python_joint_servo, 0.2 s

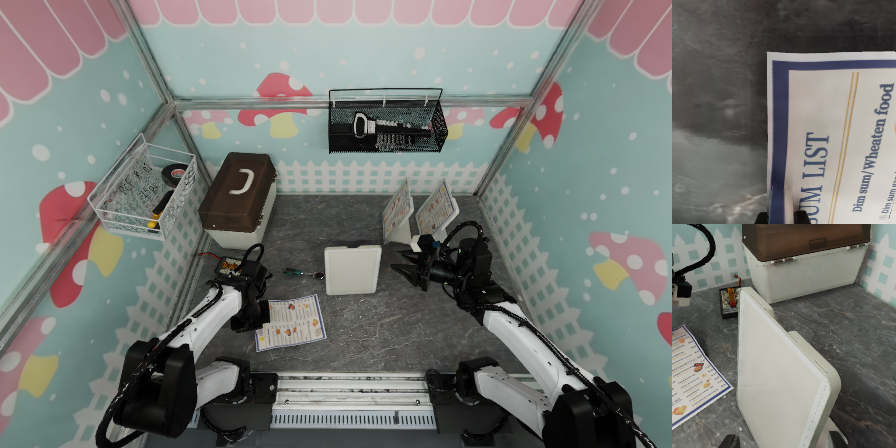R joints 11 59 34 2 -49 -16, 269 -122 238, 44 86 -27, 89 -46 -1, 38. L joints -10 69 36 -58 -2 -23, 158 283 51, -2 4 -100, 24 -97 -4, 8. Camera -119 48 881, 62 0 -78, 0 -100 0
right.servo_j([0.185, 1.023, 0.594, 0.036, -0.849, -0.288])
right.gripper.move(0.038)
left.servo_j([-0.178, 1.210, 0.633, -1.006, -0.033, -0.401])
left.gripper.move(0.008)

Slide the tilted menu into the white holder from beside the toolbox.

right.gripper.move(0.037)
left.servo_j([-0.415, 1.265, 0.896, -1.259, -0.126, -0.371])
left.gripper.move(0.000)
